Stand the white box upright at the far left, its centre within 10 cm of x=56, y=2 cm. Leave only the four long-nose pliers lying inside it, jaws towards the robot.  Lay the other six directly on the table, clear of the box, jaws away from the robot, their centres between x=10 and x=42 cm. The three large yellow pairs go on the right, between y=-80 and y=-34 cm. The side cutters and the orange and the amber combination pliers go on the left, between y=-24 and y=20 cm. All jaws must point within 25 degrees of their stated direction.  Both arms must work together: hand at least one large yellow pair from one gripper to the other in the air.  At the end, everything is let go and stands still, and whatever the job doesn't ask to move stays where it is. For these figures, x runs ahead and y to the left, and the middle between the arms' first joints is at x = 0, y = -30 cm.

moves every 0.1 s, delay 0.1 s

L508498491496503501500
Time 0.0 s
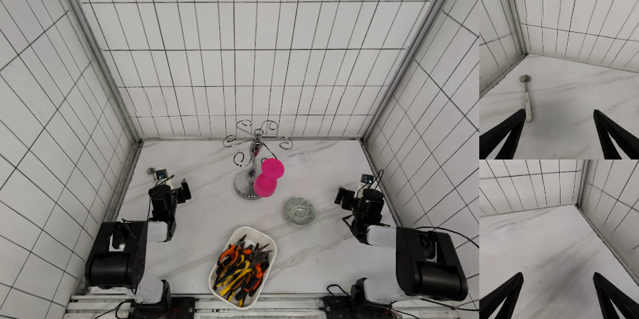C549 R605697383520540589597503477094 L429692388486534593598490518094

L516497481493507502500
L522494473490510502500
L526495470489512503500
L526502469485512504500
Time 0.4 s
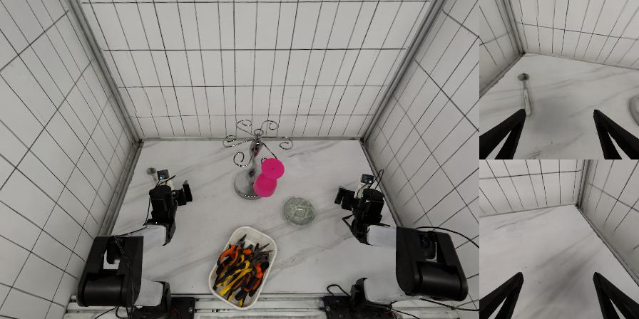C549 R605697383520540589597503477094 L433688383491537593599491513094

L526509467483512504500
L526510466482512504500
L526505467483513504500
L526501467484513505500
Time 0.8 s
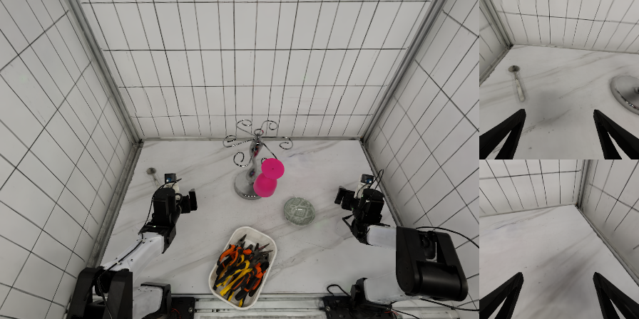C549 R605697383520540589597503477094 L441688374501548587600494502094

L526497467485513505500
L528496464484514505500
L528497462483514505500
L528497461483514505500
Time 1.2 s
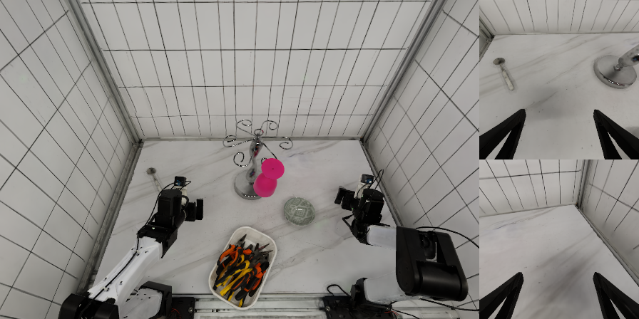C549 R605697383520540589597503477094 L450686365511560579599497489094

L527499459482514505500
L519500467485510504500
L518500466486510504500
L520499464486510504500
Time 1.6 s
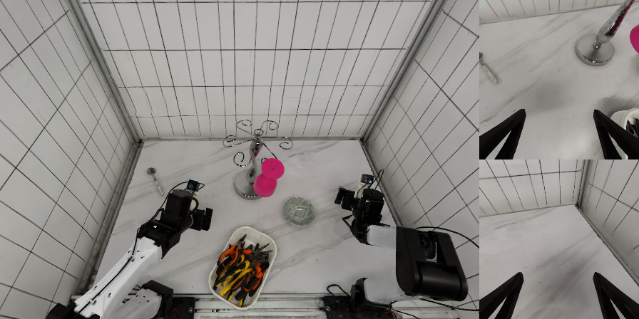C549 R605697383520540589597503477094 L460685355519572567597498475094

L521496466487510503500
L521494466487510503490
L521496464486510503490
L520498466486509503494
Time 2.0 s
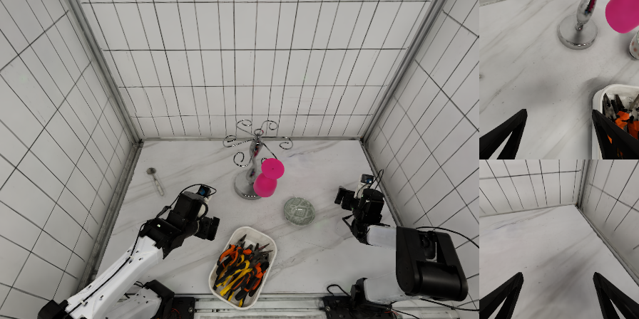C549 R605697383520540589597503477094 L468685345525580555593498462087

L520500465485509503491
L521500464485509504492
L520499466486508503500
L521499465486509503492
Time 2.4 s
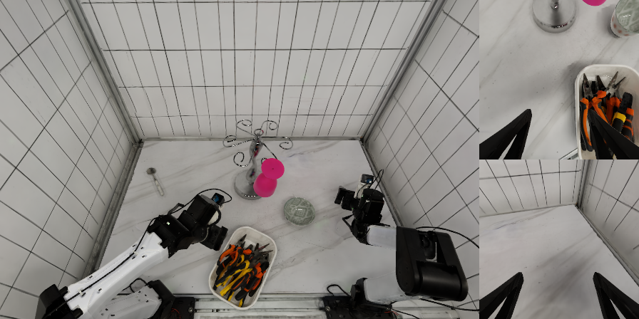C549 R605697383520540589597503477094 L477685335528587540587495451077

L520499464485509503492
L519499467486509503495
L521498466486509503492
L520498466486508503492
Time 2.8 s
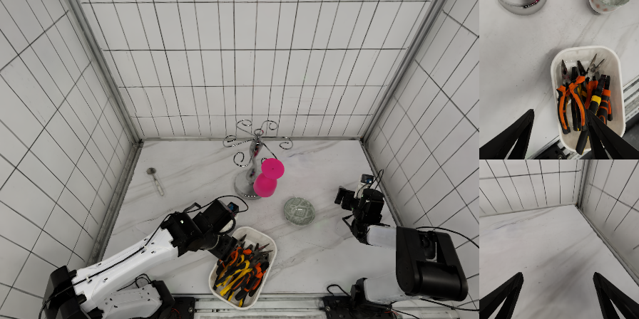C549 R605697383520540589597503477094 L485685325529592525581490442068

L519498467487509503500
L511497477490505502500
L508497480491504502492
L508496482492504502492
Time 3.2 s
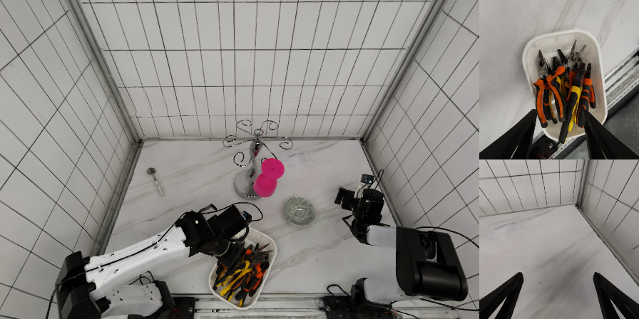C549 R605697383520540589597503477094 L491686317529595512575485436061

L509496482492504502500
L507497484493504502500
L505497486494503502500
L504496487495503502500
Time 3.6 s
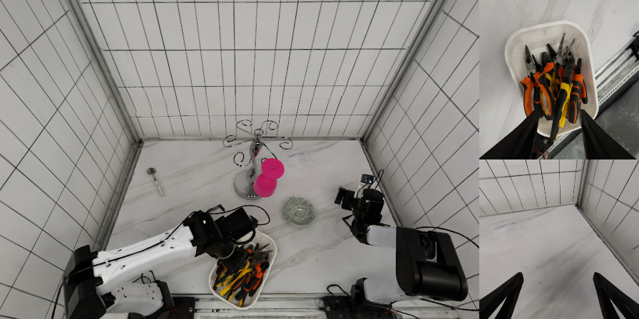C549 R605697383520540589597503477094 L495686313528596505572482433056

L504496488495502501500
L504496489495502501500
L504496489495502501500
L503496491496502501500
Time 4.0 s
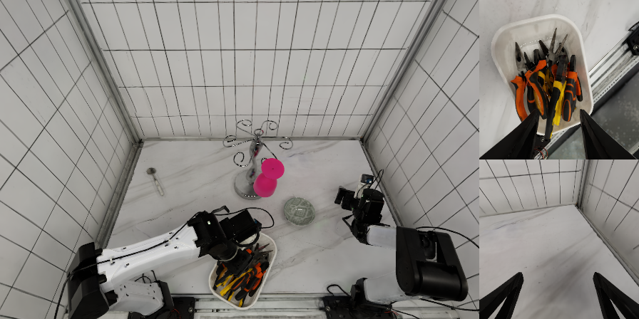C549 R605697383520540589597503477094 L497686311528596501570480432056

L501496493497501501500
L499496495
L498496496
L498496497
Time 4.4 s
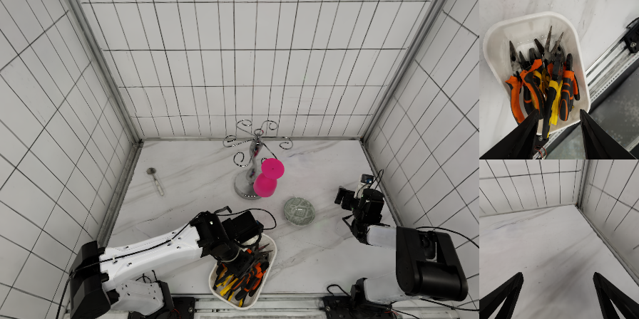C549 R605697383520540589597503477094 L497686310527596499570479431056

L498496497
L499497497
L499499497
L499500498
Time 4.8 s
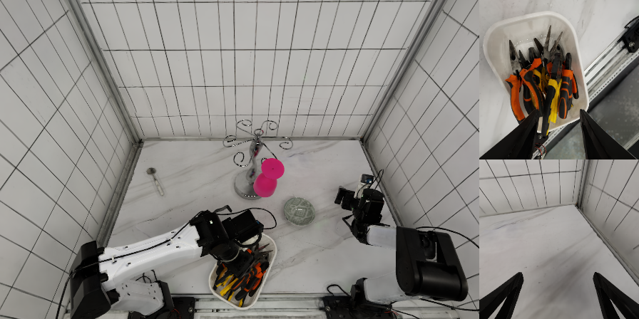C549 R605697383520540589597503477094 L497685309527596498570479432055

hold
hold
hold
hold
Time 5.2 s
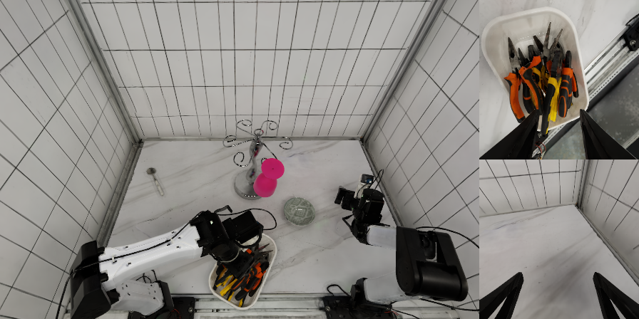C549 R605697383520540589597503477094 L497685309526596497570479432055

L510505510498503502488
L520510520497505504488
L521511520497506504493
L521514522496508504487
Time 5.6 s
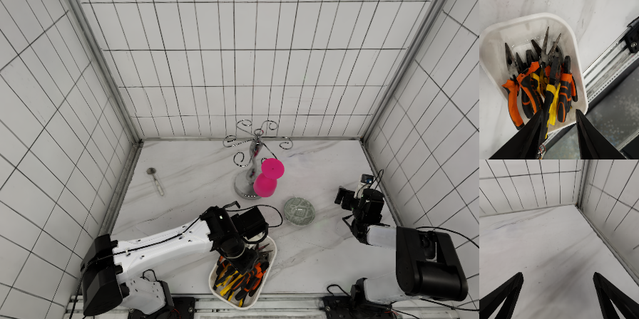C549 R605697383520540589597503477094 L501687312523597494570479431044

L521512522496510504487
L519510520496509503493
L512518511498507502500
L504521503499505501500
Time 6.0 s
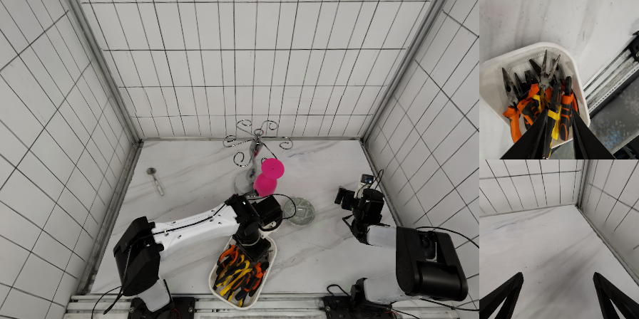C549 R605697383520540589597503477094 L509692319518598489566479428032

L503522501499504500500
L502525499499503501500
L501524498499503501500
L501520498
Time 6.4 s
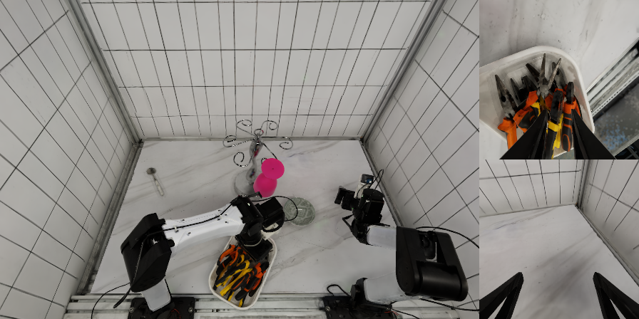C549 R605697383520540589597503477094 L510696319517598487565479427032

L500515499
L500514498
L499515497
L498517496
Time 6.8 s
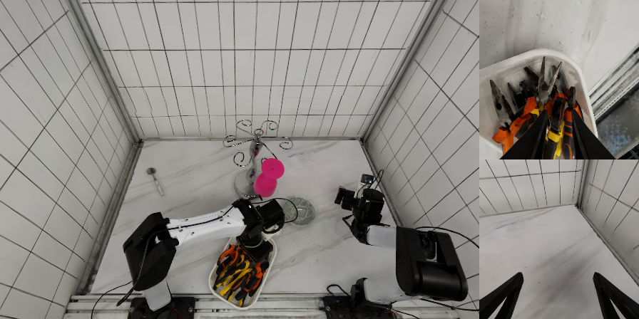C549 R605697383520540589597503477094 L511699320518598488565479427032

L498518496
L498516496
L498512497
L497509497
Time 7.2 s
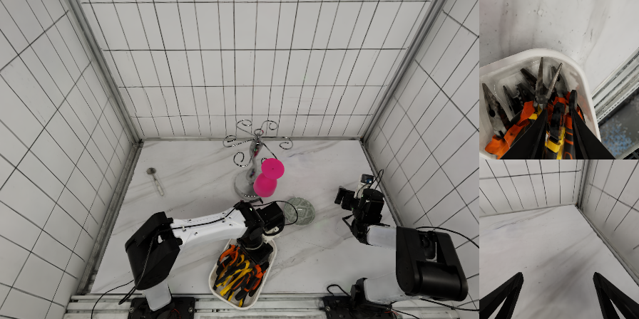C549 R605697383520540589597503477094 L511702319518598488565479427032

L496508497
L495508497
L495508497
L496507497
